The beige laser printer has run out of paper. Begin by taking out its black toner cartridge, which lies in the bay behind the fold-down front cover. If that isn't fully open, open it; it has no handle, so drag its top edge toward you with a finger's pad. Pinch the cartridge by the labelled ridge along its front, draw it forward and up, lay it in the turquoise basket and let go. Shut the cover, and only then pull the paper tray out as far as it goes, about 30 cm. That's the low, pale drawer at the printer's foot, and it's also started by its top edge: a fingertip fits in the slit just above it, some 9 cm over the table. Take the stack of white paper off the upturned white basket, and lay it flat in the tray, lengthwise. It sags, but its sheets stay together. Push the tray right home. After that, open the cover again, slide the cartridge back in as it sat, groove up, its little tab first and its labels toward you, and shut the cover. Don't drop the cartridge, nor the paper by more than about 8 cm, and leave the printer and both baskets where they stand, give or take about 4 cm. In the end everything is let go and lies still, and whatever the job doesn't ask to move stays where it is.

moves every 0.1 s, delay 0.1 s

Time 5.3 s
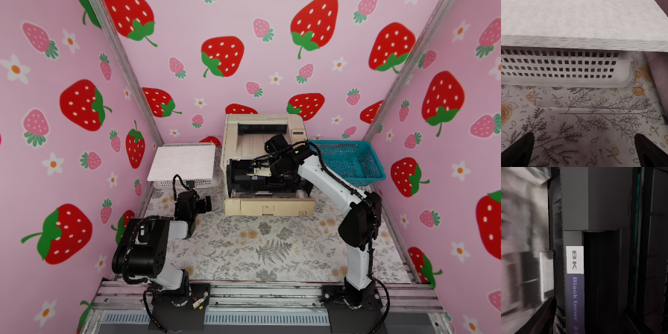C550 R516674381467588533500465594059 L439709378497554584600498505095

R505508485485499499500
R504505491488500500500
R502502496490500501500
R502499502493501502500
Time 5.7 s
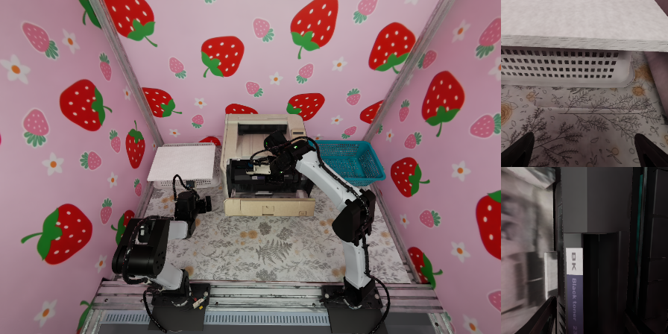C550 R515674381467590528500471596059 L439709378497554584600498505095

R502501499493501501500
R503504493493500500500
R503504492494500500500
R503504492494500500500
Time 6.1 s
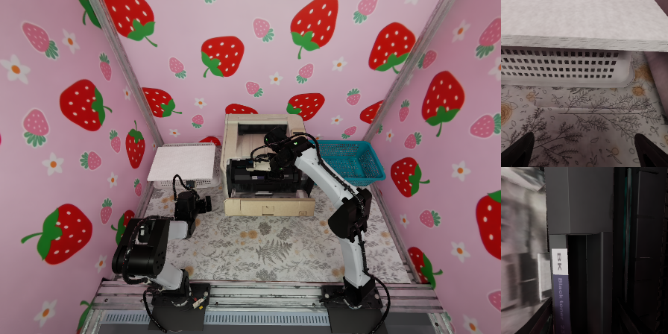C550 R515673383466590527501472596059 L439709378497554584600498505095

R503504492494500500500
R503504492494500500500
R502505492495500500500
R501504493496500500500
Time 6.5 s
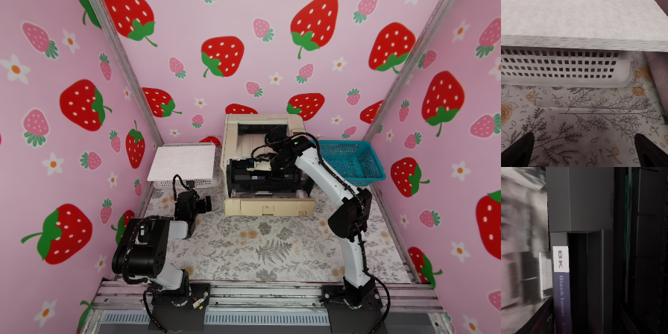C550 R516673383466591526501473596059 L439709378497554584600498505095

R500504495497500500500
R500503496
R500503497
R500502499
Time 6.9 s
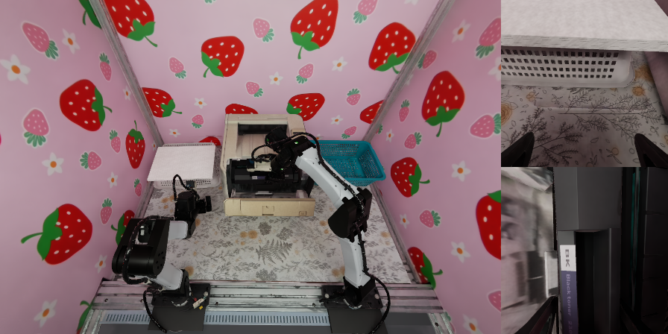C550 R516673382466591523501476597059 L439709378497554584600498505095

R500502499
R500502499
R500502500
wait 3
R500501500500500500485
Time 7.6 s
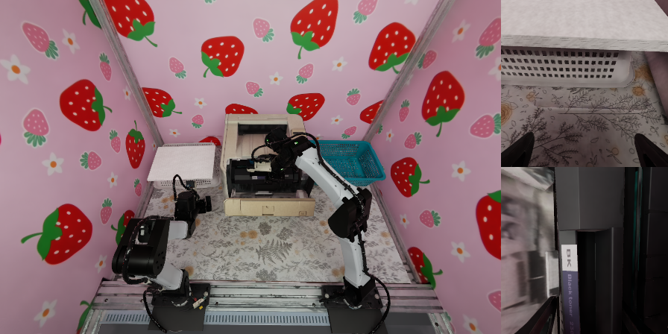C550 R516673381466591523501476597059 L439709378497554584600498505095

R500501500500500500485
R500501500500500500492
R501502499
R501502499
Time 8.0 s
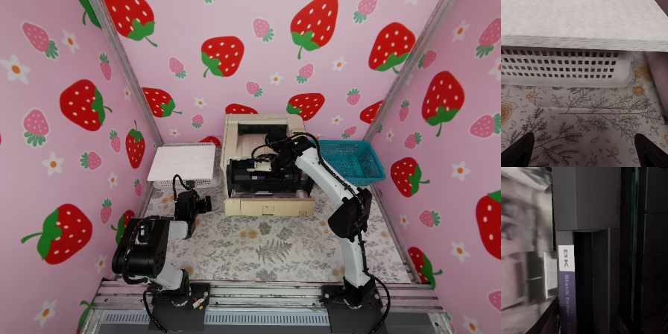C550 R516673382466591523501476597047 L439709378497554584600498505095

R501501499
R500501499499499500460
R499501499500499500460
R497491501502499502460
R495481502505499504490
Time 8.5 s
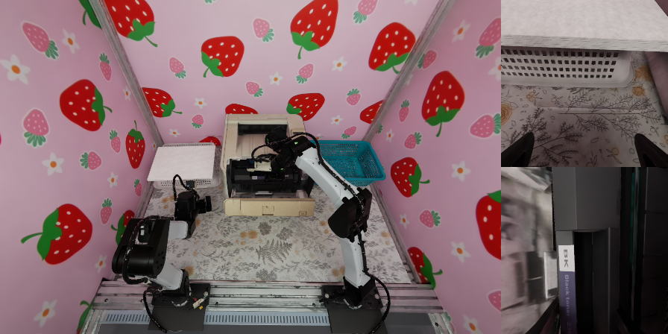C550 R516673382466591523501476597047 L439709378497554584600498505095

R493467506508500507490
R490454509512500510490
R491453498511501510490
R491452486511501511490
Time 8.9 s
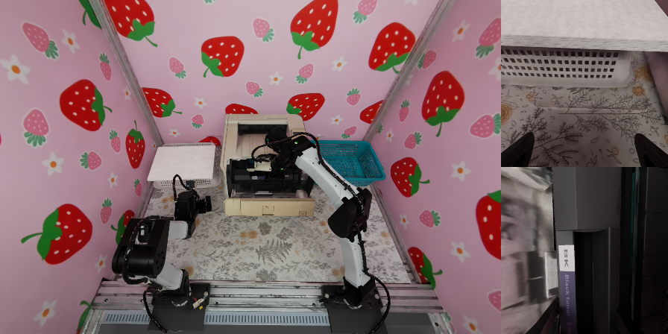C550 R516673382466591523502476597047 L439709378497554584600498505095

R494455468508501509490
R497457452505500507490
R502454447503500504490
R507451448502499501490
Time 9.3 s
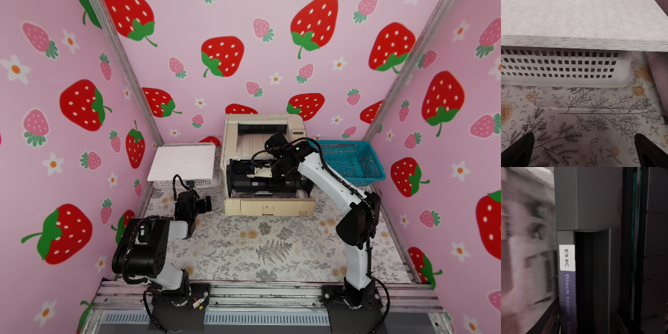C550 R516673371467592520502479598046 L439709378497554584600498505095

R509437463505500501490
R510425476509500501490
R503415495515501506490
R492413511521501511490
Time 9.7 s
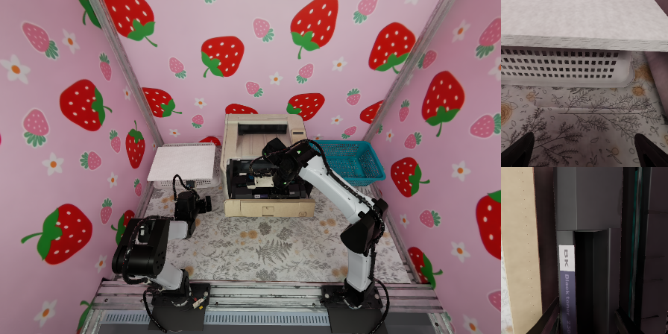C550 R518666357473596511499489599046 L439709378497554584600498505095

R491436515519501511490
R494459512515500507490
R497472508511500505490
R497471508512500506490
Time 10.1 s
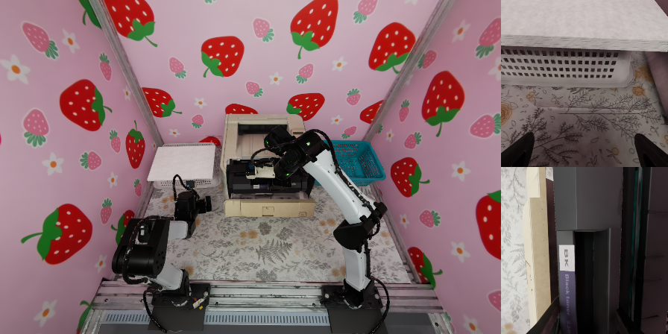C550 R517655358471594516500483599046 L439709378497554584600498505095

R494464511515500509490
R493459512517500511490
R493459512516500511490
R493463510514500511490
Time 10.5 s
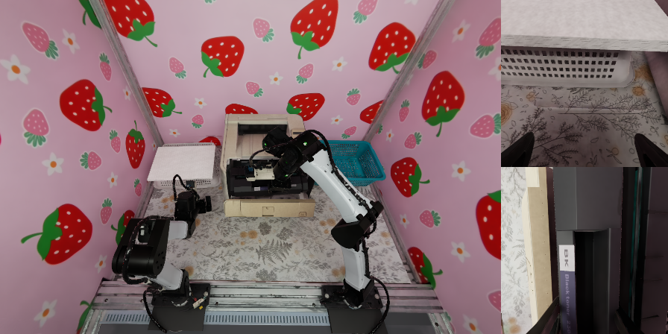C550 R517655358473595516500483599046 L439709378497554584600498505095

R495469507511500509490
R497480504508500506490
R498490503504500503490
R497498503
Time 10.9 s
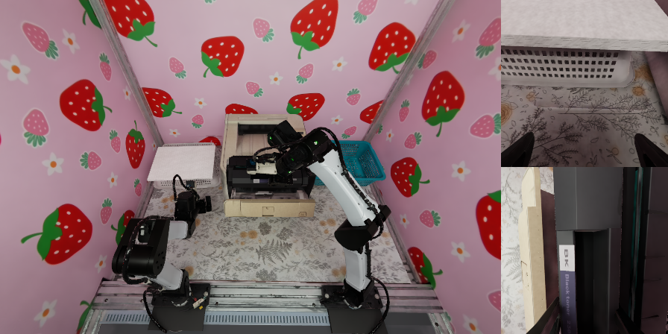C550 R516647359466590526502473596046 L439709378497554584600498505095

R497503503
R497504503
R497504503
R507499503502496499490
R516494503504493498490
R538485505507493499490
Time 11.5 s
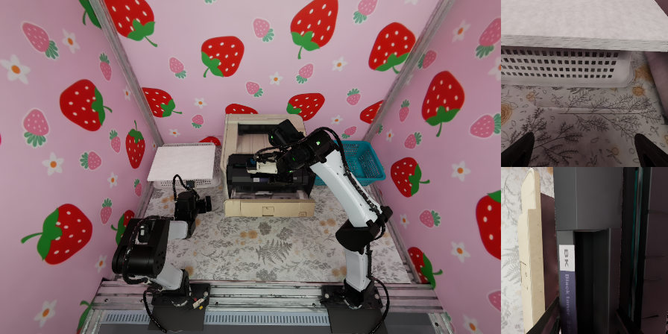C550 R516646360465590528500471596046 L439709378497554584600498505095

R558476505508494500490
R576472507509496501490 L498501499500499501500
R581472507510496501490 L495501499499498503500
R578483506507494500490 L494499487499496507460
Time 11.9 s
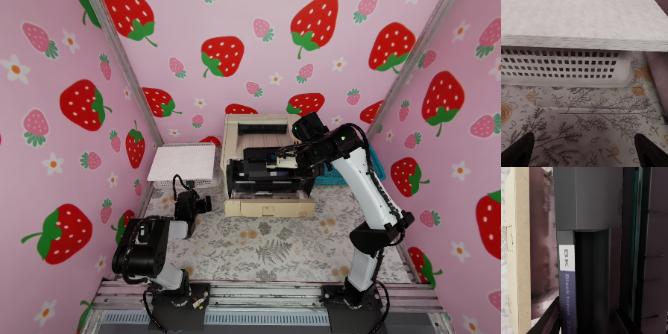C550 R534639364465587535499462593046 L439709378496554584600498505095

R571495507504492500490 L493498474498494512460
R567505510502491500490 L498487452500494519460
R565511511501491501490 L500475439503494525460
R565512512501492502490 L506463434510497531460
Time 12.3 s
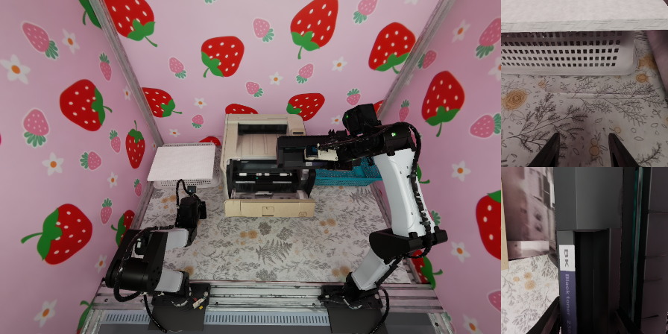C550 R563634369468584544500453589046 L440707369489552584599508508037

R563510513503492503490 L508459435513498536474
R560513518503492504490 L520461439515503538490
R557519525503493505490 L528461443517507540500
R551530538501493506490 L540468448515514542500
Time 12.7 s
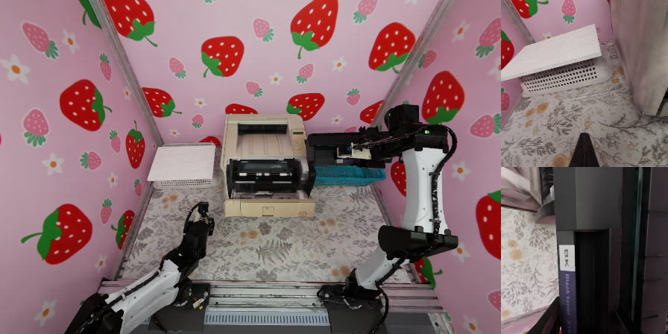C550 R591635373474583550501449586046 L453689350490527596595532501000

R548536548501494507490 L547473453514517545500
R538542557502494508490 L554480459513519549500
R530544561503495509490 L560482463514520549500
R516549560503495510490 L564491471514519550500
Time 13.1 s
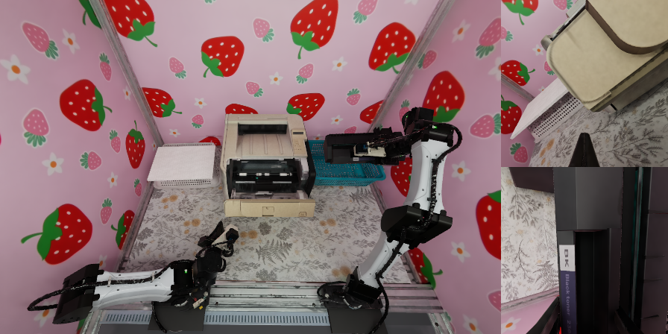C550 R612648386477584549502450587046 L475683333515511598570569482000

R508551559502496510490 L568493477514518547500
R498551553501496511490 L567494486513515540500
R493549548501496511490 L564496491511513533500
R488538536501496511490 L550494495508510521500
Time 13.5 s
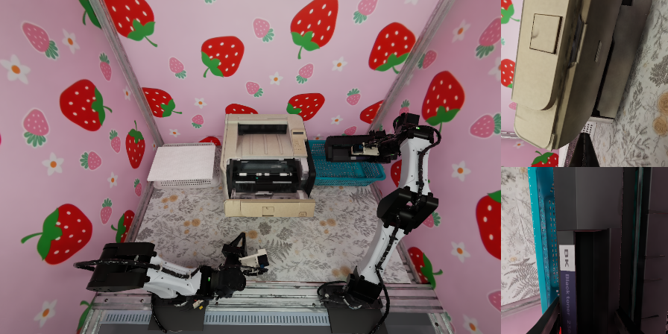C550 R620666403478585548502451587046 L495686325529511595518597484000

R486527525500496511490 L540494496505509514500
R486511514501497511490 L524493497503506507500
R486500507502497510490 L514494497502504503500
R486497501501498510490 L508496498501503501500
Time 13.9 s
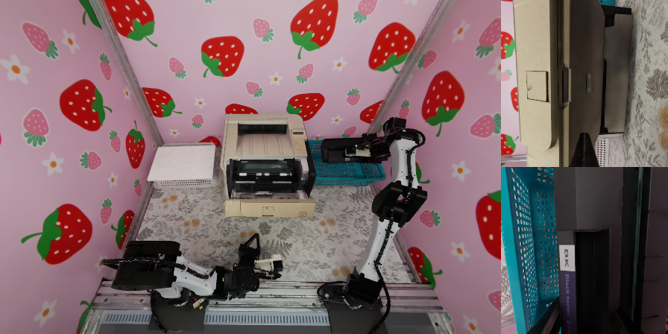C550 R621676411476585547502452588046 L505686324534511594501599488000

R485497499500497511490 L506497498
R485498499500497511490 L506497498
R485498499500497511490 L505498498
R485501497499497511490 L505498498
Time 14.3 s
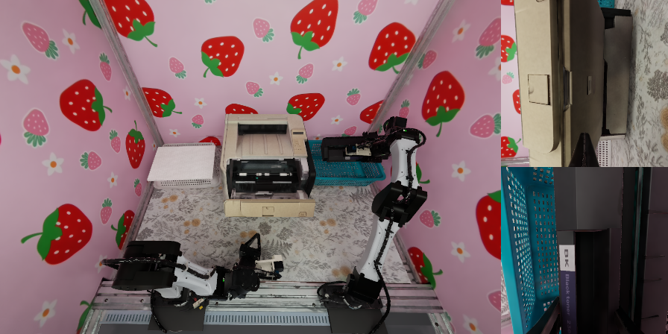C550 R621675412476584548502451587046 L506686324535510593499599489000

R487503497498498509490 L504498499
R489504497498498508490 L503498499
R492504498499498506490
R495503499499499504490
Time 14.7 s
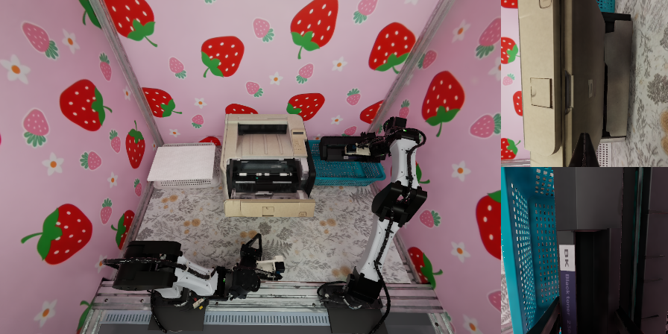C550 R618675411471583548504451587046 L507685324536510593500599489000

R497502499
R499502499
R500502499
R500502499
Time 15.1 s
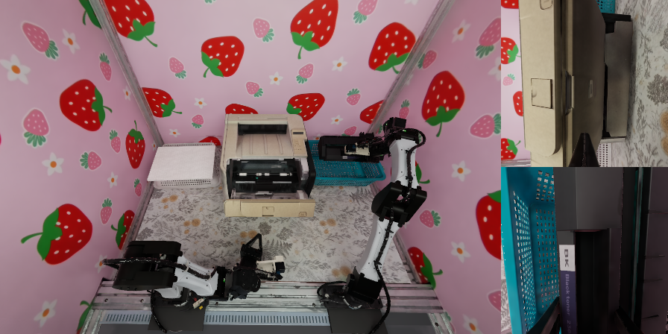C550 R617675411468582548505451587046 L507685324536510593500599489000

R500502499
R501502499
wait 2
R501512504 L501500505500501500500
R502523509498500498490 L503500510500502499500
R503537512496500498490 L504500514
R504545515495500498490 L502500518501502498500
R503551513493500497490 L502501519
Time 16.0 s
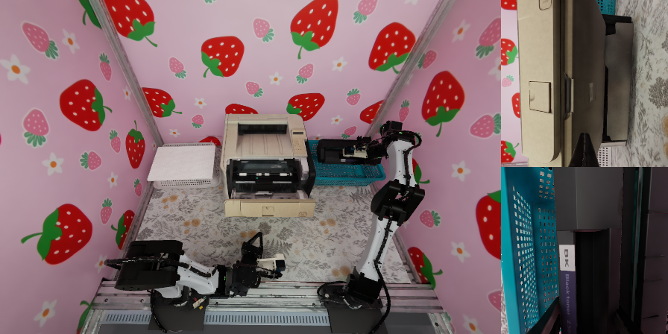C550 R617682412467583544505455589046 L508685326537510592501599489000

R502553509491500497490 L501502521501502498500
R502550506491500496490 L499506522
R502546504491500496490 L498508523501502500500
R504533503494500495490 L496512523501501502500
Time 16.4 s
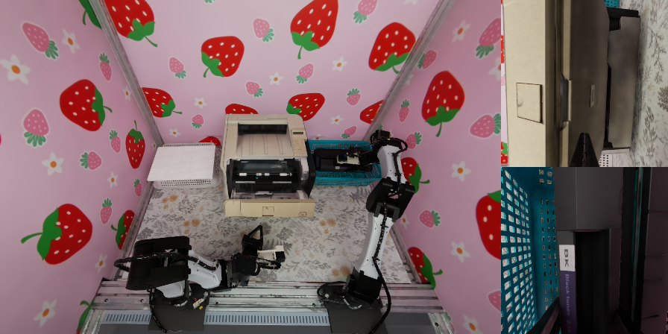C550 R616700415464586535505464593046 L508686333536510593502599489000

R505522503496501495490 L494514522500500503500
R506512503498501494490 L495509514
R505509503499501495490 L497504506
R505515500497500495490
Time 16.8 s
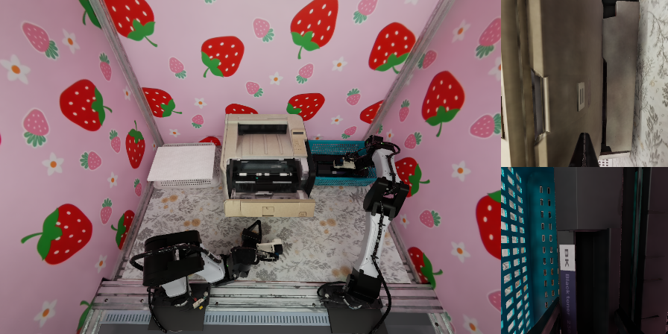C550 R616709416464588532505468595046 L508690339535511593499599488000

R503519498496500496490 L498500501
R503518497495500496490 L497501501
R503518495495500497490 L496501501
R503517494494500497490 L496502501
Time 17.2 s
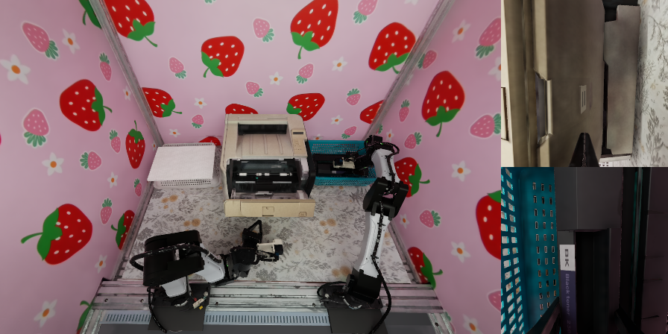C550 R617709417466588533505466594046 L508690339536511593500599489000

R503517494494500497490 L496502501
R503517494494500497490 L497502501
R502516493494500498490 L498501500
R502515492494501498490
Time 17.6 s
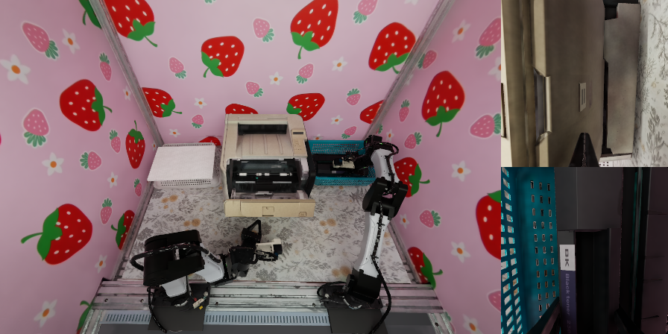C550 R617710417466588533504466594046 L507690340536511593499599489000

R502514492494501499490
R501513492495501500490
R501513492495501500490
R501513492495501500490
R500512493495500500490
R500512493495500500490
R500512493495500500490
R500512493495500500490
R500511493495500500490
R500511494496500499490
R500506499499500500517
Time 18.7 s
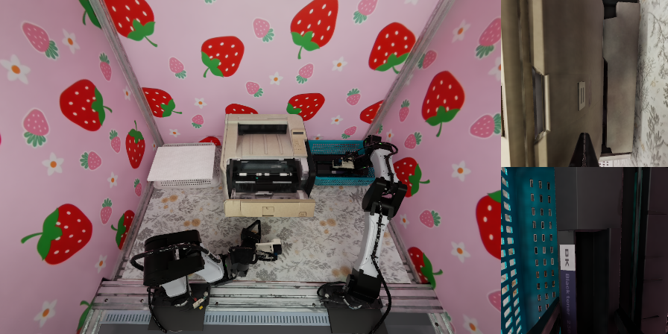C550 R617710417467589533504467594046 L507690340536511593499599489000

R500501503502500500517
R500501501501500500516 L500503500499500502500
R499496501 L501507499499500504500
R503487497502500499500 L500502501498501504500
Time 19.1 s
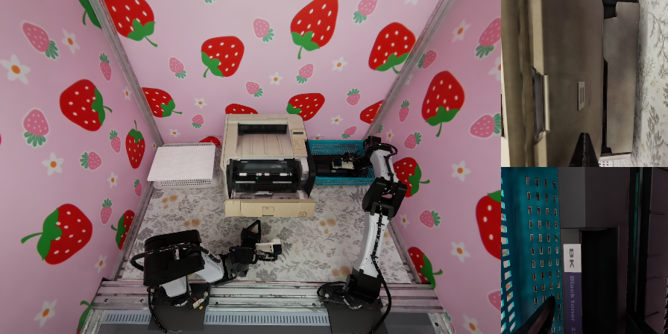C550 R617711418466588534504465594062 L507691340536511593499599489000

R506478496503500499500 L500496504498501504500
R510468493504500499500 L501493505497501504500
R511457491505500499500 L502492507496502505500
R509445490506501499500 L504485512495502504500
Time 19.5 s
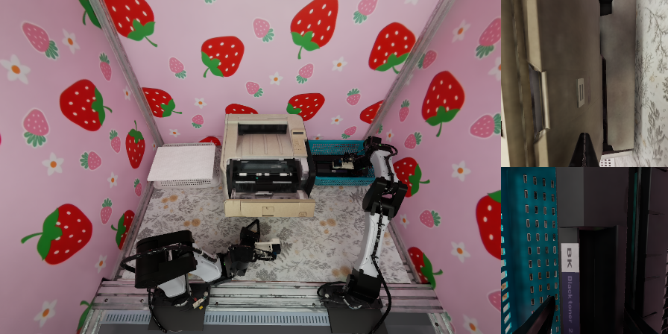C550 R617711418465587535503464593062 L506690340536514592495599487000

R506433490508501498500 L505477517494501503500
R497422491511500496500 L505466525493500500500
R490417491513499494500 L506459531493498498500
R481425475511499494500 L504448541496495493500
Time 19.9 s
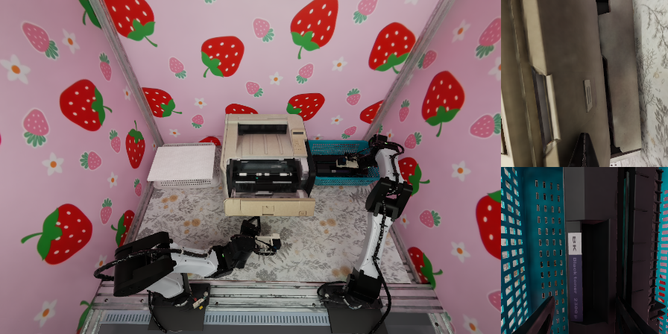C550 R619704415466587536504463593062 L507686344537524590487597480000

R476436461508499493500 L502440548499492489500
R470449450507500492500 L499443548501491489500
R471453451509501490500 L497449546501491490500
R471464446507504490500 L497460539501492491500
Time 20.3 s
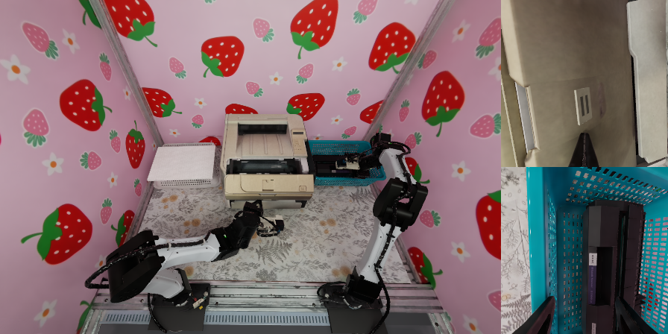C550 R610692402468587537500461592062 L508675356534528590490596474000

R472470448508505490500 L498469535501493493500
R471472455511507490500 L499477529501495494500
R470472458513508490500 L499481526501495495500
R468474462515509491500 L499483523502496495500
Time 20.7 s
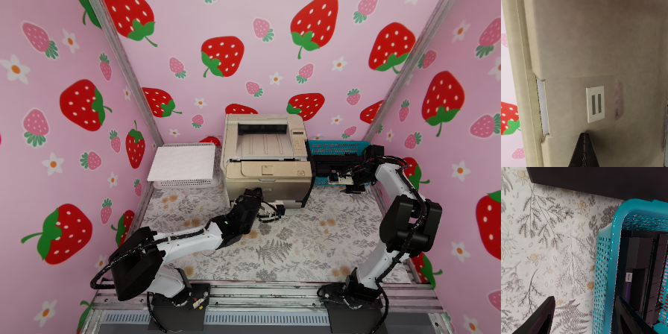C550 R597690381474590536499463593062 L508670364531528591494596473000

R467477464515510492500 L499484522502496495500
R465481469517511493500 L499485521502496495500
R463483473518513494500 L499486521502497496500
R459485479520513497500 L499483522502495492500
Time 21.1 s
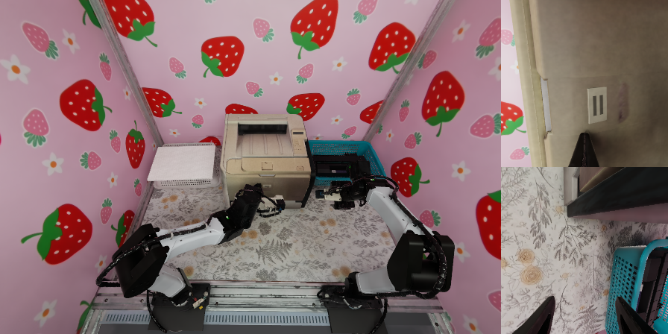C550 R582691364482589542498457590062 L508669368530528591495596472000

R456485485522513499500 L499481522502494487500
R452485493524512502500 L492478513501492474500
R448484499525512504500 L486476505501489462500
R444482506527512506500 L469478493500487446500
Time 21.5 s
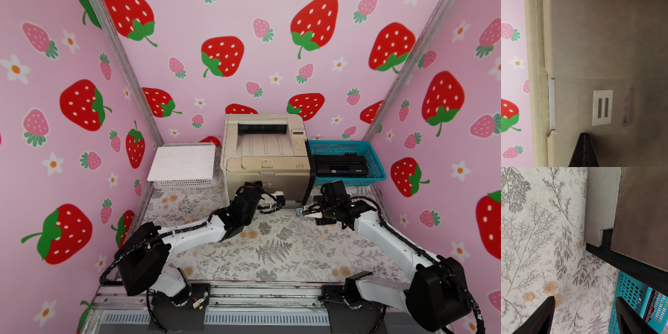C550 R564695354486585551495448585062 L508668370531527591505595470000

R440479510528512508500 L455481481498485435500
R439480514528512509500 L446483476498485427540
R439482515527512509500 L445480479498486422540
R440482515527512509500 L442485488498486421540
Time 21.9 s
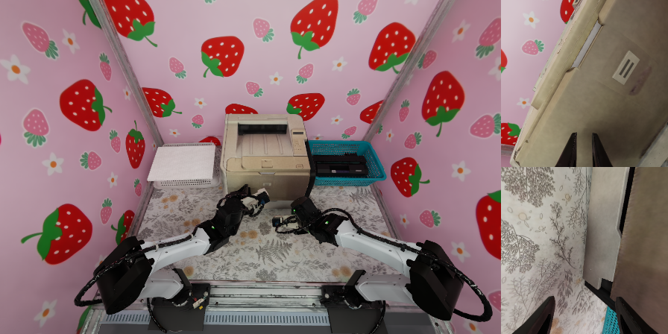C550 R542699350486576563493435576062 L494668364529517594557576469027

R438480515528512510500 L442490493497487421516
R435477515527511511500 L444494498498488421508
R431474515526509512500 L445498501498489421500
R442470515523508513500 L446502506499490422500
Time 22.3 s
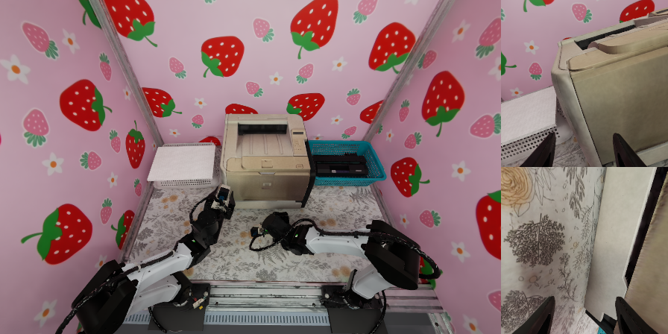C550 R524707349490567574489426566062 L473670362517507598597517482055

R454470514519507512500 L447504509500490422500
R473467514515507512500 L449506513500490423500
R483465513512507511500 L450509515501489424500
R489466511510506511500 L451513518501489427500
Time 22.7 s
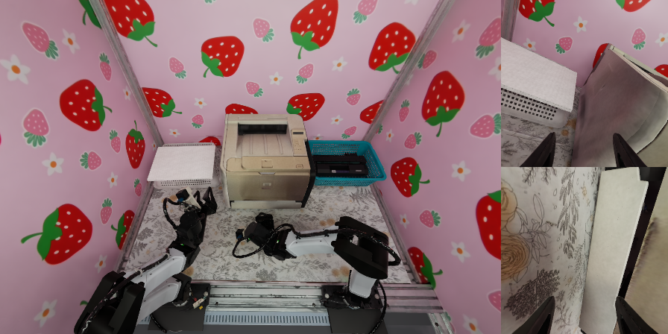C550 R512709350490559580490419558062 L452674366500505600585447503055

R490467510509505510500 L451517520501488429500
R490469509509505510500 L453515520502488437500
R490469509508505510500 L456510521504488444500
R491472507507504509500 L467498520506491459500
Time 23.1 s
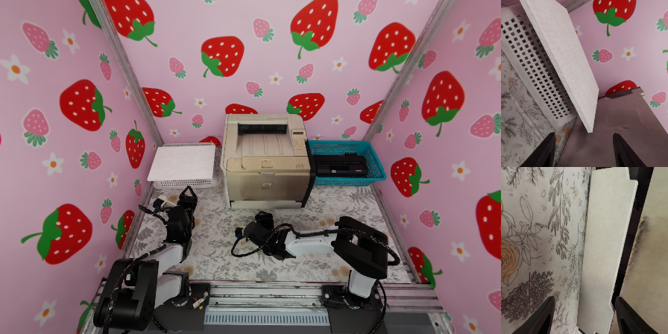C550 R511706351490556582493417555062 L433684370484516597533408521055

R495479505505503507500 L476493518507493470500
R499486502503501504500 L490490513506498482500
R500490501502500503500 L497491510504500490500
R500494500 L500490508504501495500
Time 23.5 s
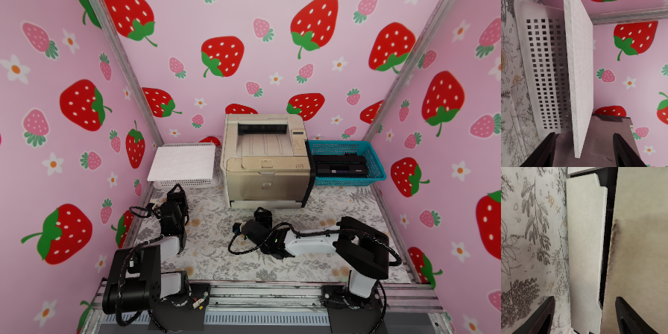C550 R509701353490551585500414551062 L425685374480519596502402520055

L500491507503501498500
R501503499 L499491507
R502504499 L499491507
R502504499 L499492506
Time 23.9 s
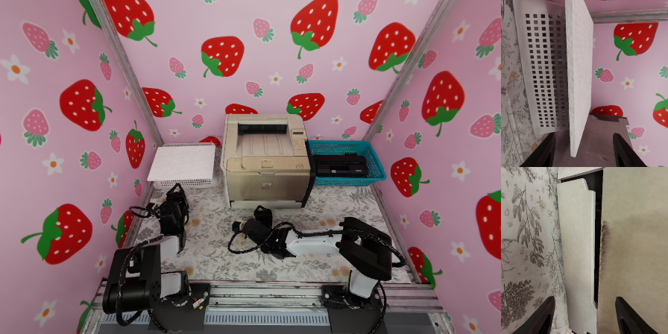C550 R509699353489549586502413550062 L425685375481519596499402519055

R502504499 L500496503
R502504499
R502504499
R501503499
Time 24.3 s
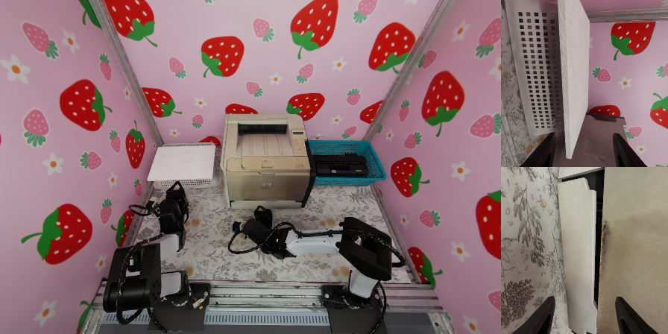C550 R509700353489550586501413550062 L425683376481518597499402518055

R500503499
R500502500
hold
L497490510511500501496
L494482520521499502500
L490508531516499502500
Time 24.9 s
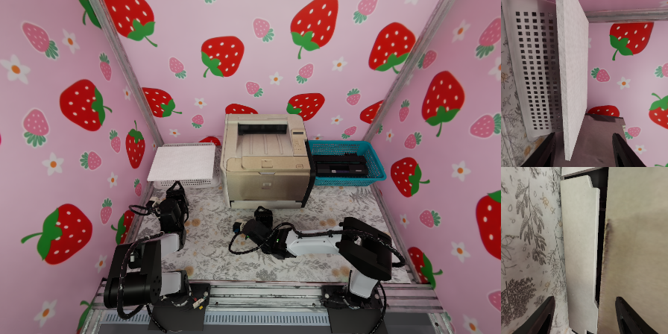C550 R509700353489550586500414550062 L424684377481516597499401516053

L488527536511499501500
L489520535509499500500
L491506532508500500500
R498499500 L493486531510500501500
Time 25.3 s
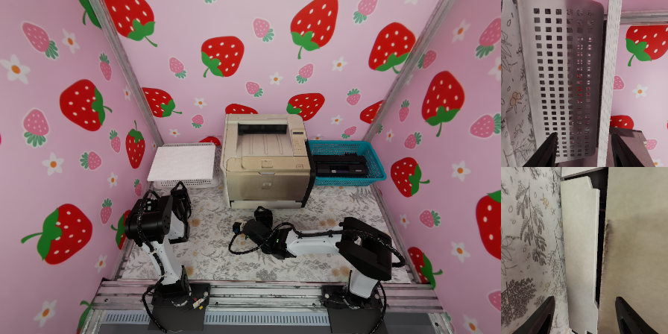C550 R509700353489550586501414550062 L421699389480515597499401515051

R496497501501499501500 L493484531508500501500
R497501508502500501500 L494492527504500500500
R497505515502501500500 L494497524502501500500
R499511519502502499500 L496503514499501500481
